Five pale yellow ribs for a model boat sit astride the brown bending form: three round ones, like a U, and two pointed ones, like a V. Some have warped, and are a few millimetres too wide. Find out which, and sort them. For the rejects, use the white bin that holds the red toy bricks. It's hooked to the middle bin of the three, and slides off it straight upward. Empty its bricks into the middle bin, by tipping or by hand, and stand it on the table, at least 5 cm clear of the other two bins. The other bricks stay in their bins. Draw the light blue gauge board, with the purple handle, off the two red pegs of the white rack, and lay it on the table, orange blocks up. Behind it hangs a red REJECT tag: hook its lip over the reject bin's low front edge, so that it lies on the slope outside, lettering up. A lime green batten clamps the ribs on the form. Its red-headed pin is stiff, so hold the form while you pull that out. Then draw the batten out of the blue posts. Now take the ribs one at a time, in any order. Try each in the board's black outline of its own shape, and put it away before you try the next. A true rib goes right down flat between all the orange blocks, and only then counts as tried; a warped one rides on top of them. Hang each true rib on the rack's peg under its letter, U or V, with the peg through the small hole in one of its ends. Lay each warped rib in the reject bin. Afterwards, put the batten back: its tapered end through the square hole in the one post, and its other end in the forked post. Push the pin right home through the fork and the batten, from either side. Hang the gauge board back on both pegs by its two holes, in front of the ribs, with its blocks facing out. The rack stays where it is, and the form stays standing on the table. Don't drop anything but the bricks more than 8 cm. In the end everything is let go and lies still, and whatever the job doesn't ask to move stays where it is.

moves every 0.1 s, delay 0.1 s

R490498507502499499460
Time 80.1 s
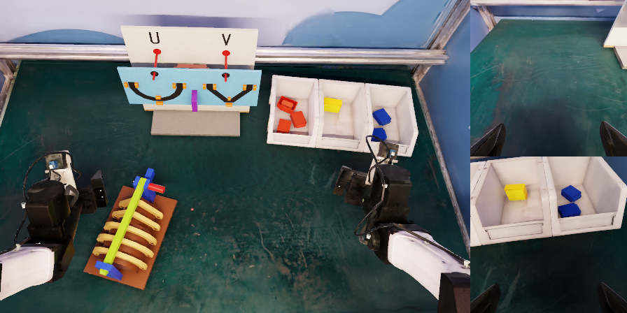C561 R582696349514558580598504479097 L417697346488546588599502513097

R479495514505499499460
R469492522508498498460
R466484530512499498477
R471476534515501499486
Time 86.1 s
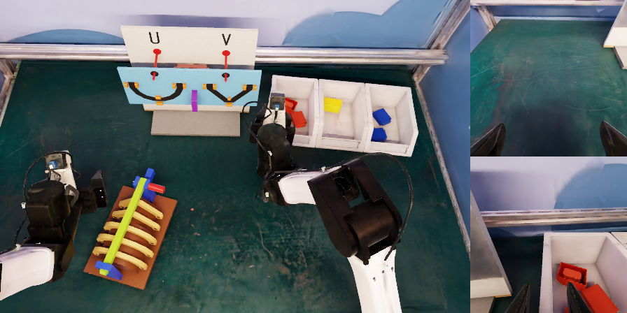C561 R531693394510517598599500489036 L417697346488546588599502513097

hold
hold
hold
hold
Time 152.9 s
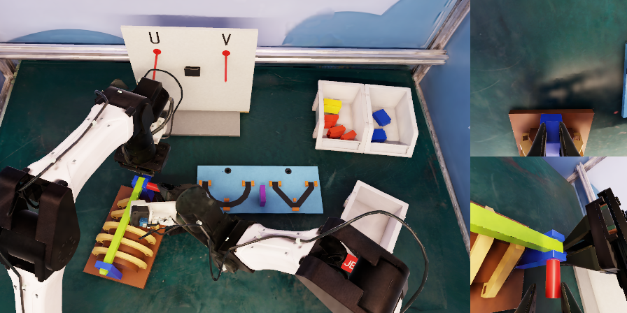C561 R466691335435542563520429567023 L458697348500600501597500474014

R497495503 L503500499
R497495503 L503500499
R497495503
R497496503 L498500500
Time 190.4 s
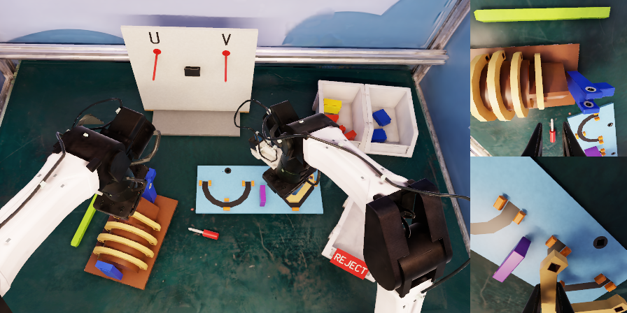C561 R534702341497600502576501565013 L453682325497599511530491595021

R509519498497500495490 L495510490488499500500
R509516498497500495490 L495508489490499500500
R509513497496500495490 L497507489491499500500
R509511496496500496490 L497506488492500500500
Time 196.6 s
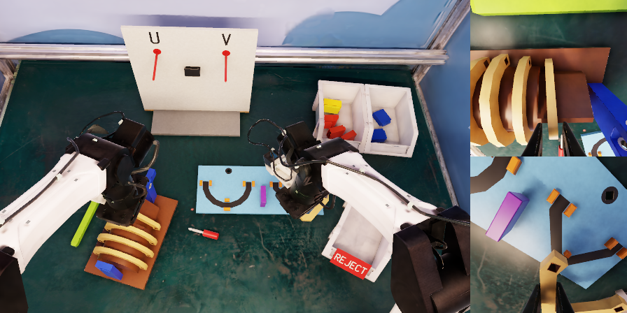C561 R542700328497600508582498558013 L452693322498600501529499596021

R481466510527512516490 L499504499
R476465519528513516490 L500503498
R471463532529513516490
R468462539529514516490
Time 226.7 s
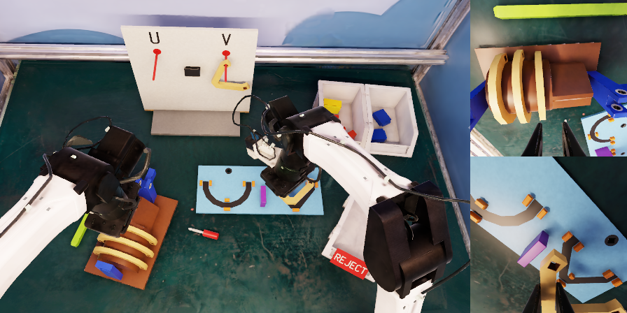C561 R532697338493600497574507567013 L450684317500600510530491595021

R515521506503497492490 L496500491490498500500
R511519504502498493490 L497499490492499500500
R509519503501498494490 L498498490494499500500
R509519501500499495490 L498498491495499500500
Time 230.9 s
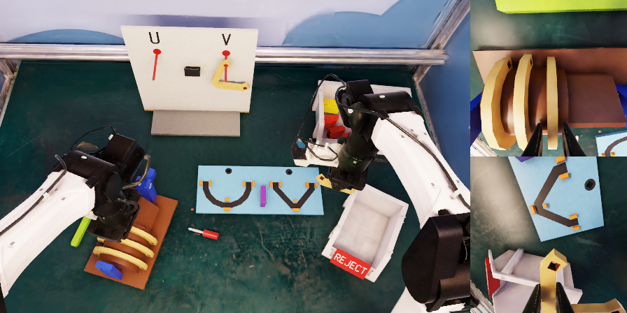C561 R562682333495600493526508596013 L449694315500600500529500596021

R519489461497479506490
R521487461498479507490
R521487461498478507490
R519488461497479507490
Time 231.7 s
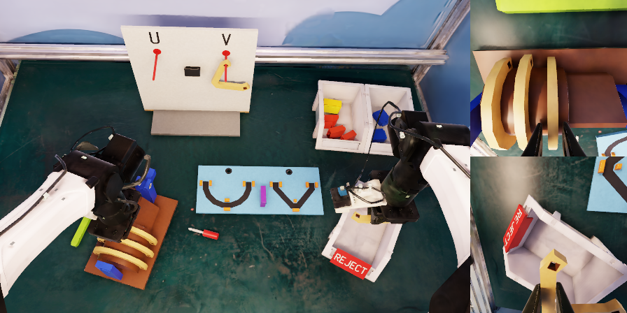C561 R578683314492598485492515599013 L449694314500600500529500596021

R496526493500494503490
R496527499502496502490
R496517503503498502490
R497516504503498502490
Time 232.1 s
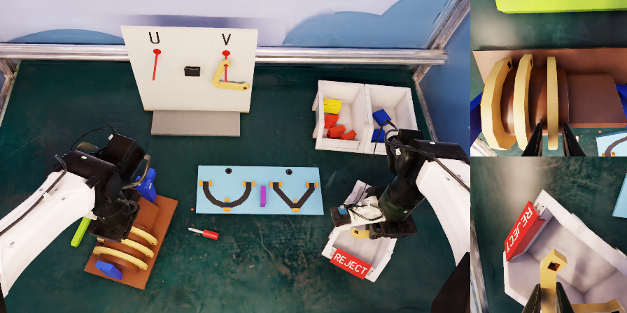C561 R578691311492598483488516598013 L449694314500600500529500596021

R497516503502499502490
R496518500
R496513499
R496511500
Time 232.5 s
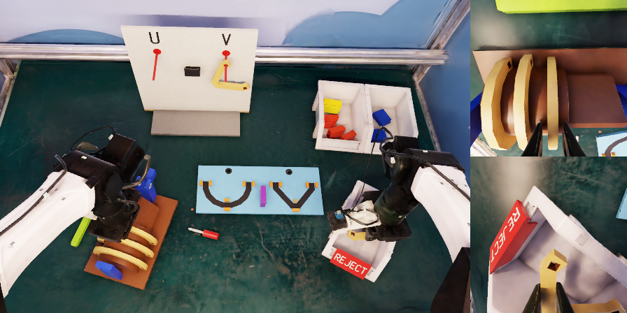C561 R578697312492599485487514598013 L449694314500600500529500596021

R496509500
R496510498
R496510497498499502490
R496509497498499502490
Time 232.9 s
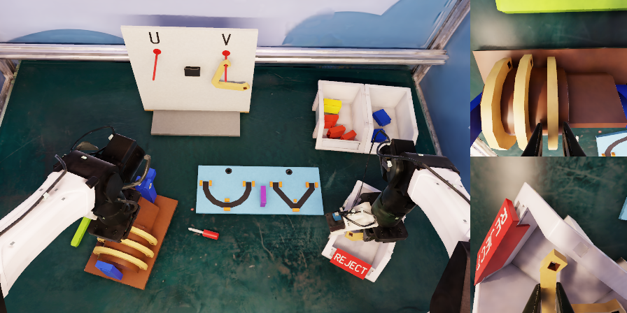C561 R578700313492599486487513598013 L449694314500600500529500596021

R496508497
R496507497
R496505496
R496502496498499502490
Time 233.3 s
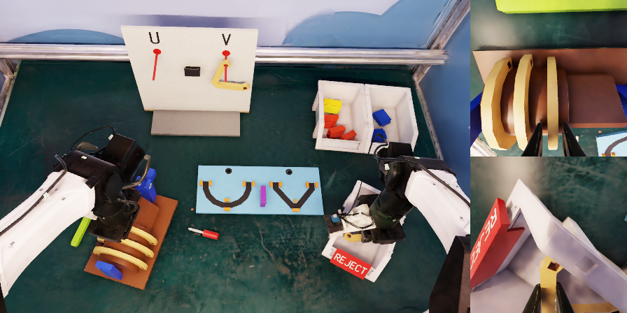C561 R578703313492599486487512598013 L449694314500600500529500596021

R496501496498499502490
R496500496498499502490
R496500495498500502490
R496500494497500502490
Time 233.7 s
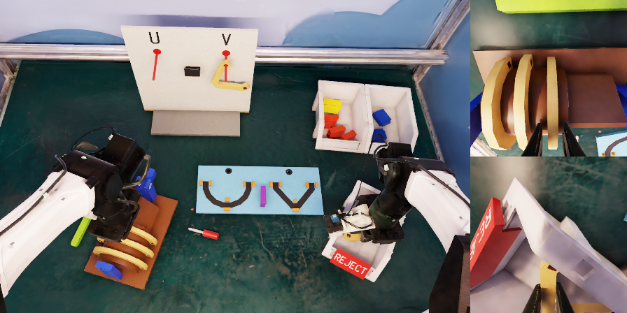C561 R578703313492599487487512598013 L449694314500600500529500596021

R496499495497500502490
R496499495498500502490
R496499496
R497499497
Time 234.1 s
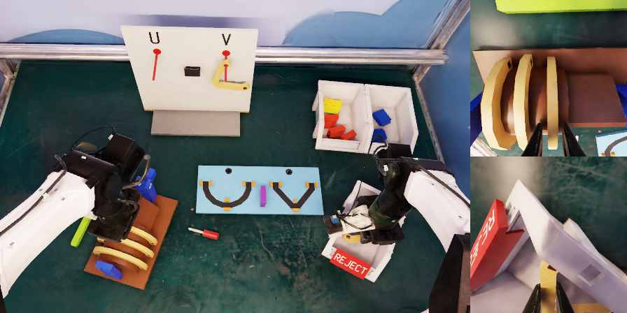C561 R578703313491599486487513598013 L449694314500600500529500596021

R498499498
R499499498
hold
hold
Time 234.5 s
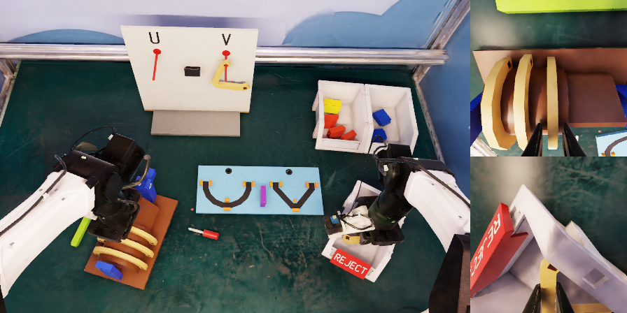C561 R577703312490598485487514598013 L449694314500600500529500596021

hold
hold
R500499501500500500514 L500500500500499499479
R500499501500500500513 L500500500500499499479
R501499501500500500512 L500500500499500500493
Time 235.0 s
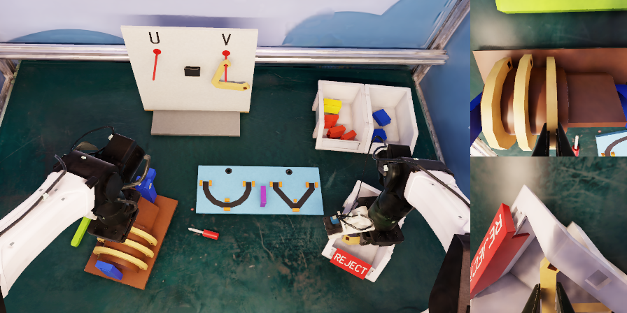C561 R577703312490598484487514598025 L449694314500600500529500596008

L500500500499500500493
R500499502 L500500501500500500493
R500499502
R500499502
R501499502
R501485502 L500486501
R501471502 L499472501499499500493
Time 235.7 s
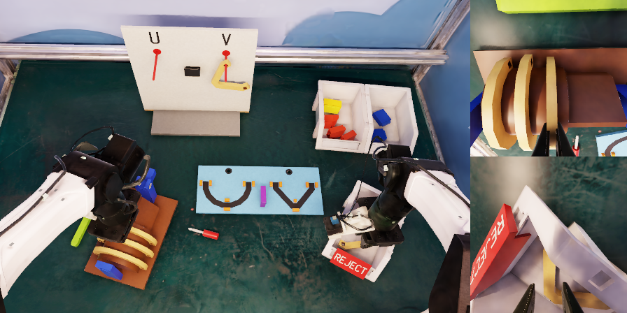C561 R577703311490598484487515598025 L449694314500600500529500596008

R499455501501503500500 L503452502502500500493
R497444496500507499500 L506440502505502500493
R494453490499514499500 L512450502511504502493
R491467485497521498500 L517463504516505504493
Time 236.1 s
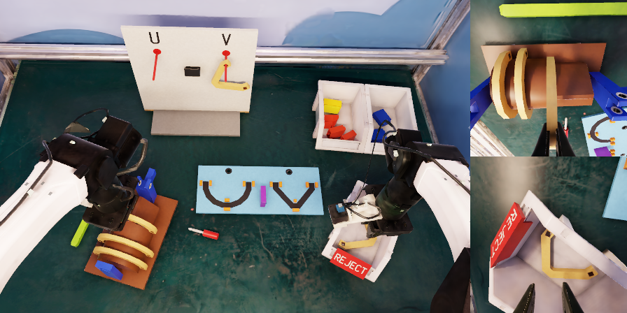C561 R577690314490599487490512599025 L451681318501600505529495596008

R489480483495526498500 L521476507520506505493
R489483486495528498500 L522479515523505505493
R489483491497530498500 L522478523527504504493
R488482495499531497500 L522478526529504504493
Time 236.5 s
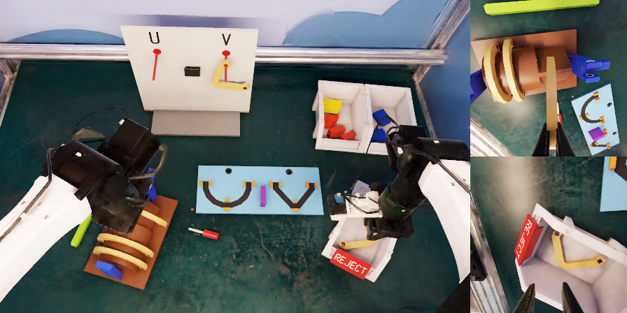C561 R575684310489598485512516598025 L458673317499598522538481590008

R485484497499531497500 L523478527530504503493
R483487499499531498500 L523477527530504503493
R480490502498531498500 L524476528531503502493
R478492504498531498500 L525475528532503502493
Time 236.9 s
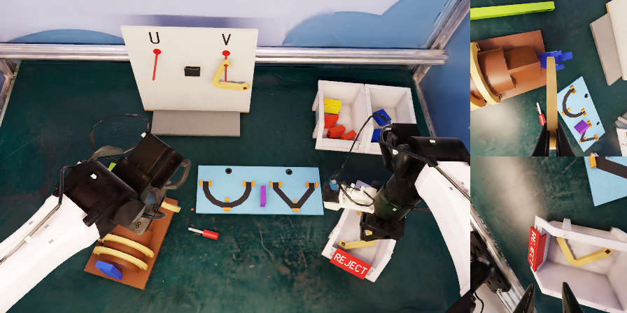C561 R569680308489598485541518589025 L467668323497588547547459578008

R475493506498532499500 L526481525533502500493
R475495507497532499500 L528485522533502498493
R475496508497533499500 L529496516533500494493
R475497509496532499500 L531501513534498490493
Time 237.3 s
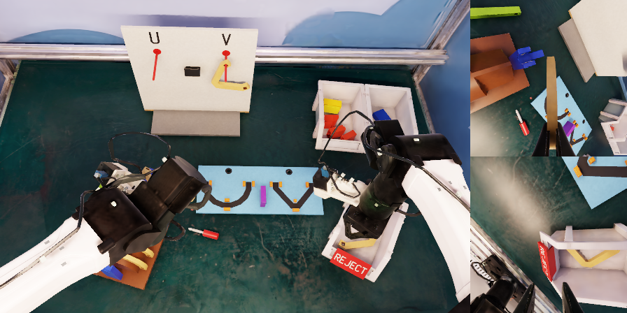C561 R563678309487598486561519577025 L473668325498576565551445566008

R475499510496532499500 L531508508534497487493
R475499510497531499500 L532507507534495483493
R481499509498525499500 L526496509528494483493
R481499510499524500500 L527497509528493482493
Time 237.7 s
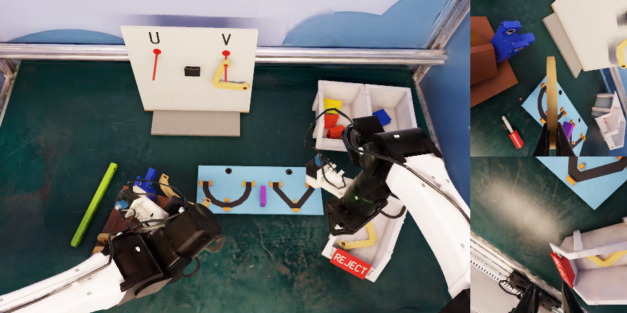C561 R556678310486598484579521557025 L480679323503559580551430550008

R480498512499525500500 L528503506528493481493
R482499512500521500500 L522505503523494484493
R480499513500522500500 L522507500523495483493
R478499514500524500500 L524502501526494480493
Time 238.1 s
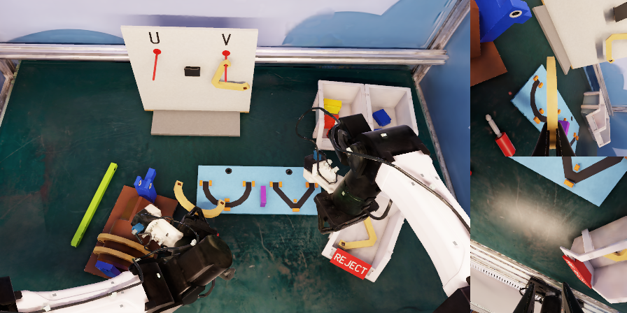C561 R551677310485597484590521539025 L487687322506543590544418536008

R481499514501520500500 L520500500523494482493
R479499515501522500500 L518500498521495484493
R477499515500525500500 L516492499521495482493
R473499516500528500500 L511489500517496485493
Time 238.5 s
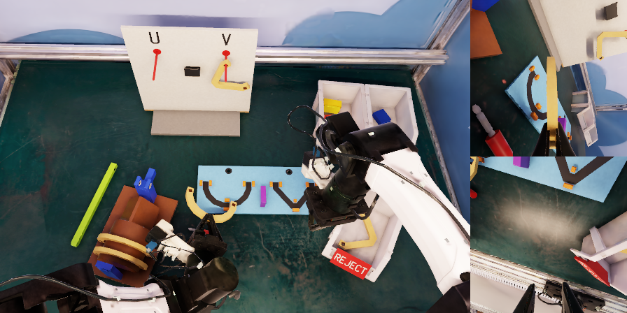C561 R546677311484597484596519521025 L493694321508527596535409523008

R471499516500530500500 L505488499512497490493
R471498516499531500500 L501481500509497491493
R471498517499531500500 L500484500507497493493
R470499518499531500500 L499489499505498496493
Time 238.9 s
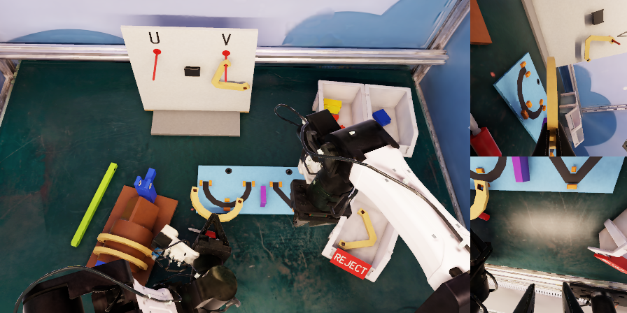C561 R538676312482597485598517496025 L495694321508517598528405514008

R469500518499531500500 L499493499503498497493
R466503520499532500500 L499496499
R464504521498532500500
R461507524498532501500
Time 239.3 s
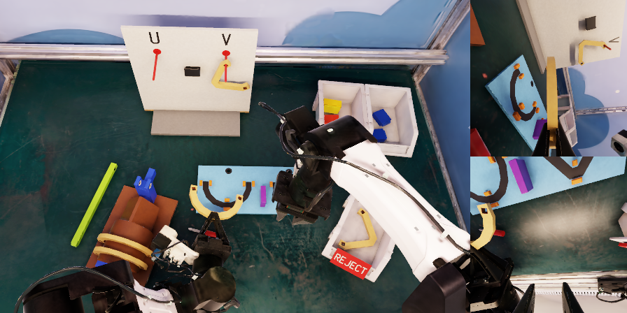C561 R530677314482597485594513469025 L495691321506514599525404512008

R460509525497531501500
R458510525497531501500 L500502499
R457510525497531501500 L501502500
R460515523498528502500
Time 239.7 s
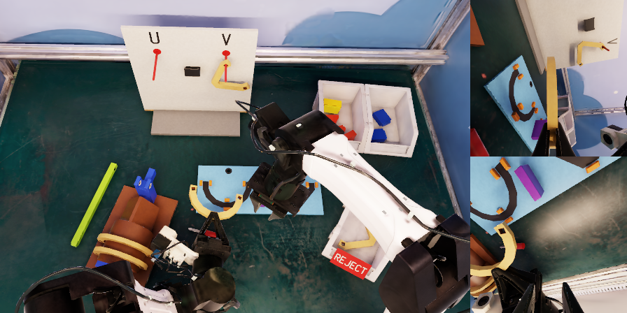C561 R519680319480597484582508444025 L495691321506513599524404511008

R465518520499524502500
R471518517500520502500
R477514516501515502500
R481512514503510503500
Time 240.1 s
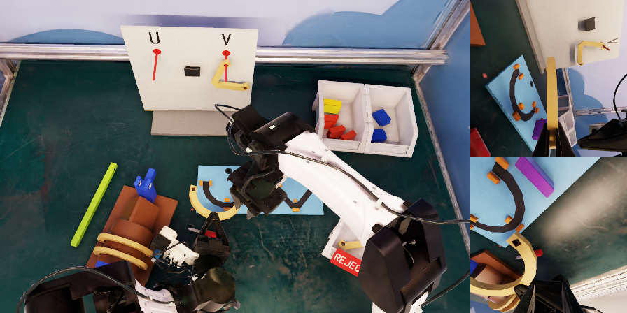C561 R511686321478596484569503428025 L495691321506513599524404512008

R485512512504507503500
R487512510504504502500
R489515507503503502500
R491516506503502501500
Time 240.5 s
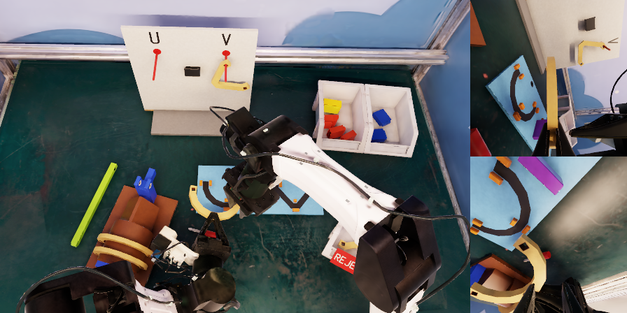C561 R508688323476596486565505424025 L495691321506514599525404512008

R492517506502502501500
R492516506503501501500
R492516506503501501500
R493513506
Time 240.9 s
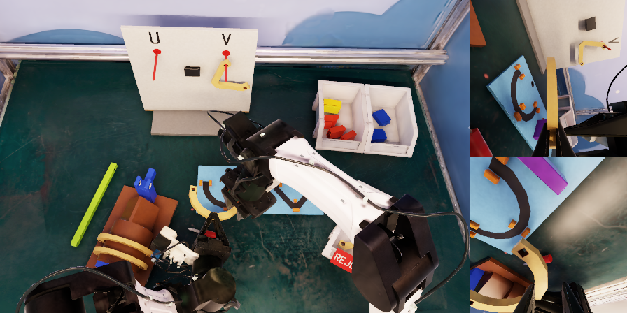C561 R507691323476596486564505424025 L495691321506514599525404512008

R494510506503501501500
R495508507503501501500
R496507506
R496507505
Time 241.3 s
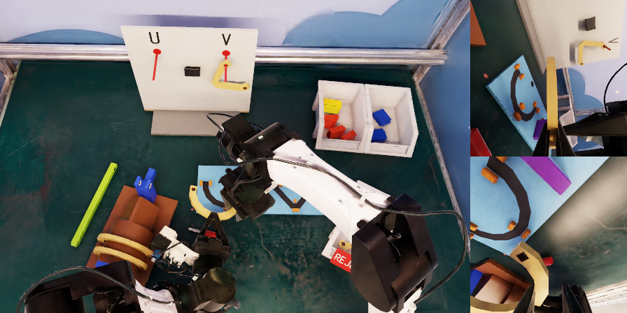C561 R506692323476596486564505424025 L495691321506514599525404512008

R496507505
R496506505
R497504504
R499502503
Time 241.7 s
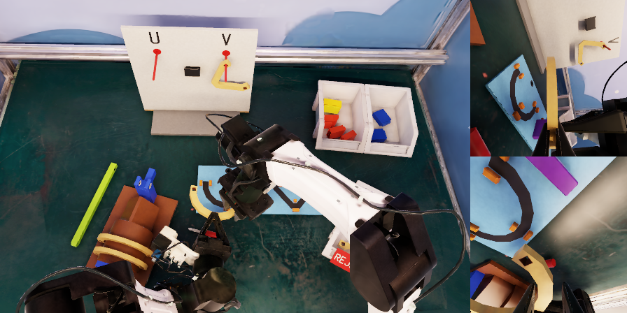C561 R505694323475596488564507423025 L495691321506514599524404512008

hold
hold
hold
hold
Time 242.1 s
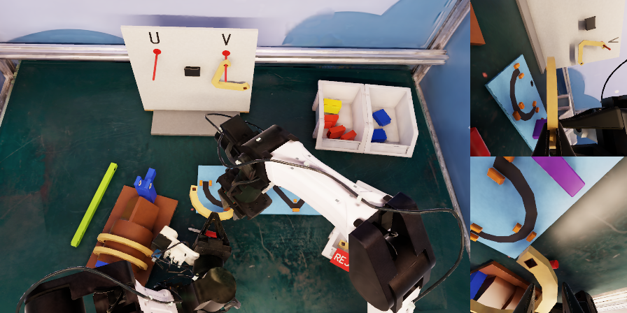C561 R505694324475596489564508423025 L495691321506514599524404512008

hold
hold
R501500499499500500474
R501500499499500500474
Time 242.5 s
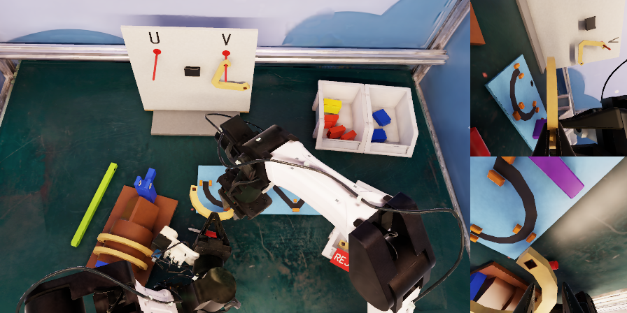C561 R505694324475596489564507423013 L495691321506514599524404512008

R500500500500500500488
R500500500500500500488
R500500500500500500488
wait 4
L500500500500500500514
L500500500500500500514
L499500500501500501512
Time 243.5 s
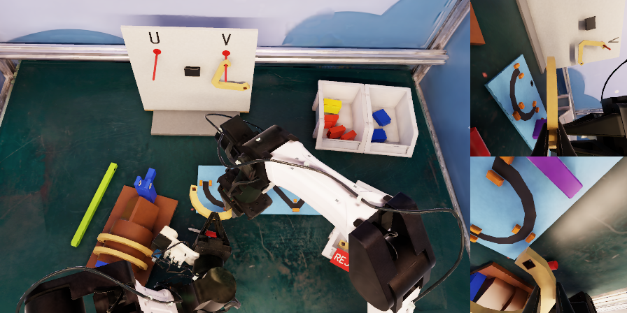C561 R505694324475596489563507423013 L495691321506514599524404512020

hold
hold
hold
L497498489498500501500
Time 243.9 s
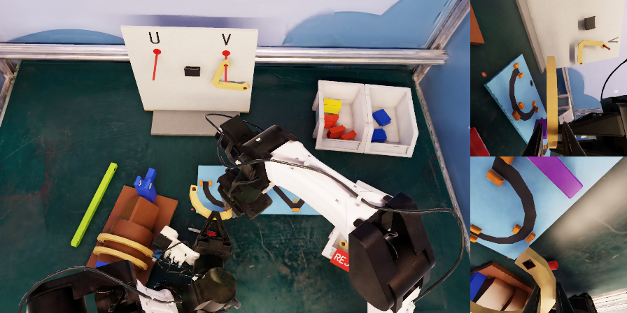C561 R505694324475596489563507423013 L496691321507513599524404511021

L494496479496500501500
R504503511501500497490 L487493491488499501500
R508506522503499494490 L478489509481497501500
R514510533507496488490 L471492520475497502500
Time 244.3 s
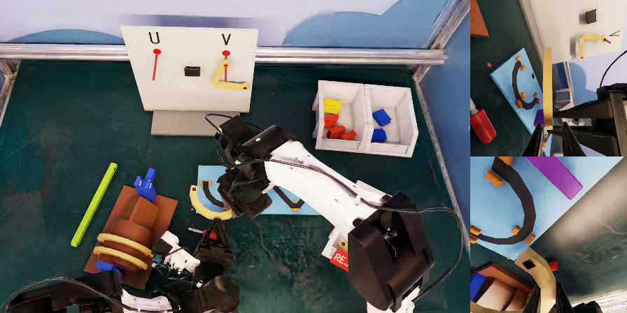C561 R505695325476596488564506423013 L496689318509519598525404516021

R519511540511494484490 L470499519471499504500
R522512537511494483490 L468508505468502506500
R522513532511494483490 L464511497466502507500
R517517522508496488490 L460509490466502506500
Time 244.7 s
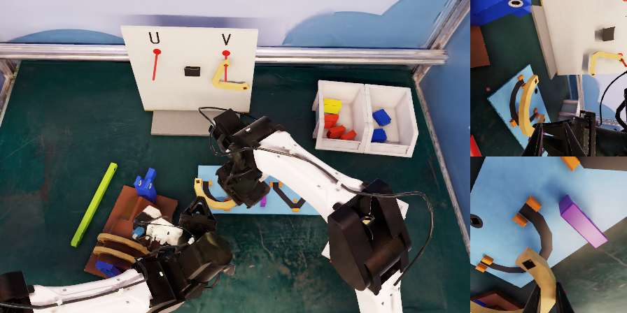C561 R508701334490599495568503427013 L487684326506541591523411538021

R512520516506497492490 L458506487466502505500
R507514512504499496490 L456504484466502505500
R505509509503499498490 L457502482466502504500
R504504508 L458501481466502504500
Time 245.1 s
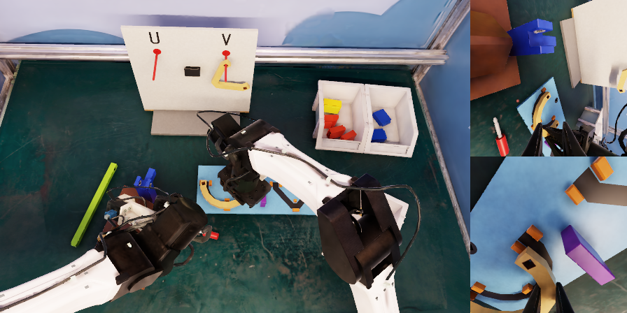C561 R511706336498600498570500429013 L474683326503566575525426563021

R504501507 L458499479466503504500
R505500506 L458498477466504504500
R505500506 L458497475466505503500
R504500505 L457497471467505503500
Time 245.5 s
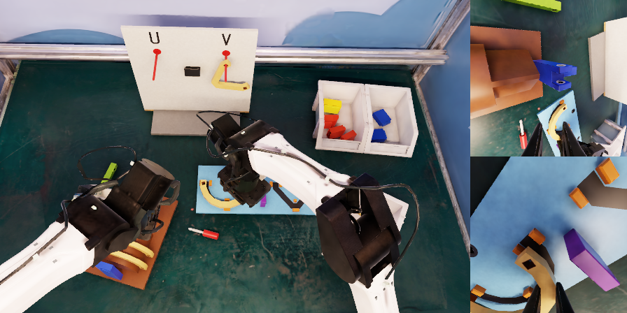C561 R511706337498600499571501429013 L459680325501586551524451584021

R503500503 L457499466468505503500
L467503466473505503500
L469502463475505503500
L470500464477504502500
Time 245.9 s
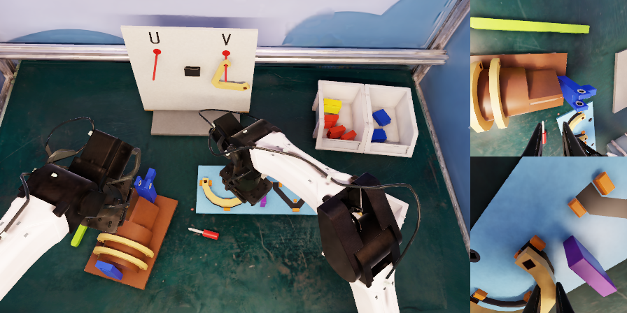C561 R512706338499600500571501429013 L448679321501595531525470592021

L469498467479503502500
L473497469482502501500
L483498474486503501500
L486498476487502501500
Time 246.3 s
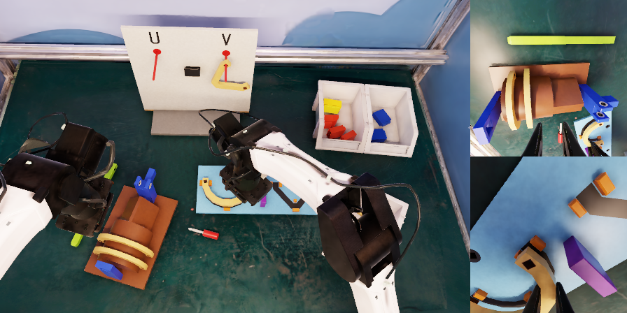C561 R512706338499600500571501429013 L440678316500599517526484595021

L487497478489501501500
L487497480489500501500
L488497481490500501500
L489497482491500500500
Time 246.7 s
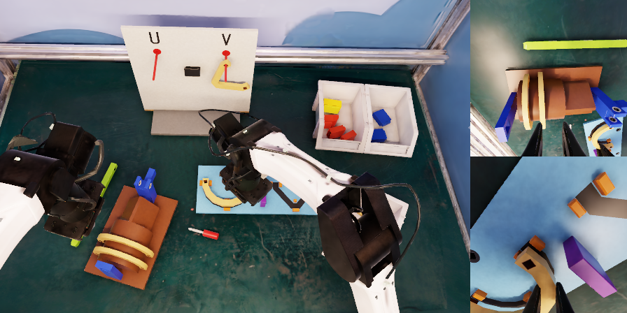C561 R512707338499600500571501429013 L436678313500599510528490596021

L490497483491500500500
L490497483491500500500
L491496483491500500500
L493497484493500500500
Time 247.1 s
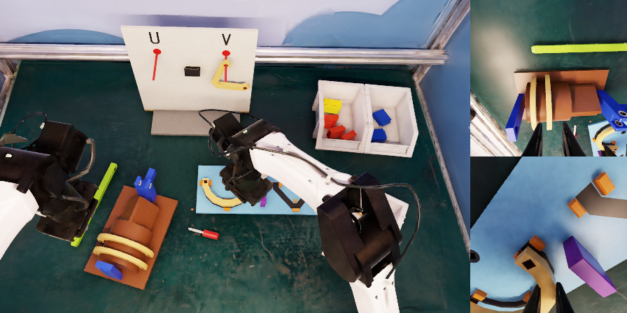C561 R512707338499600500571501429013 L434677311500600506528494596021

L496497485494500501500
L498498487494499500500
L498498487495499500500
L498498488495499500500
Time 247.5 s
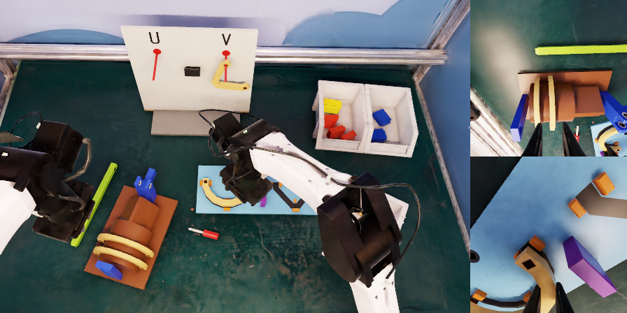C561 R512707338499600500571501429013 L433677311500600504529496596021

L498498488495499500500
L498498489496499500500
L498498492497499500500
L499498496
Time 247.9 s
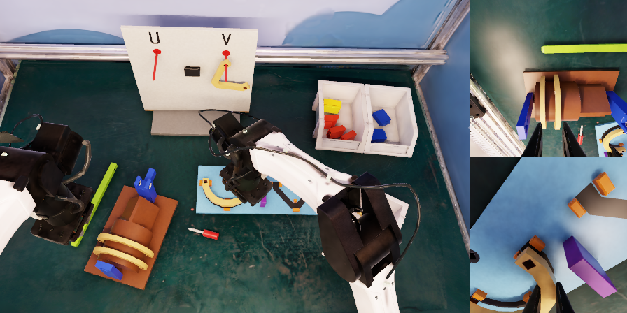C561 R512707338499600500571501429013 L432677308500600501528499596021

L500498499
L500498500
hold
hold
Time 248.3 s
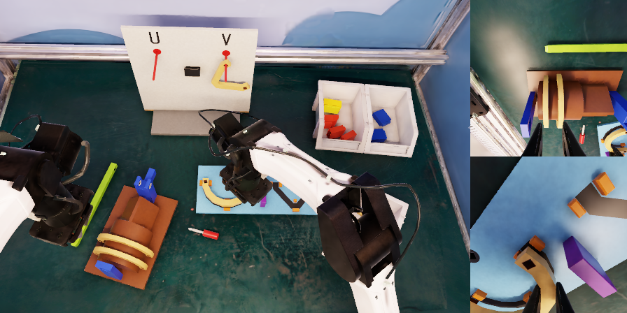C561 R512707338499600500571501429013 L432677307500600500528500596021

R498501499
R497501499
R498502499500500499490
R498503499
R498504499
R498505499499500498490
R498505499
R498504499
R497501501
R498501501
R498501501
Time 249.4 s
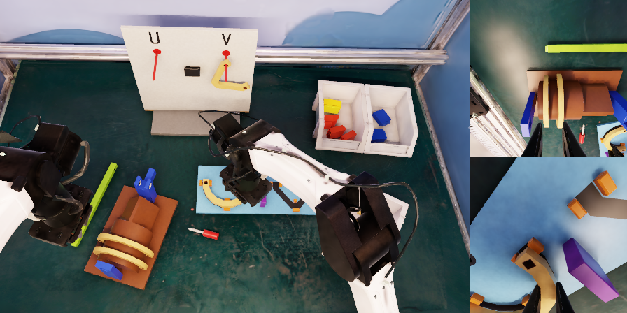C561 R512708338499600499571500429013 L432677307500600500528500596021

R498500501
R498499500
R498497500
R499497500
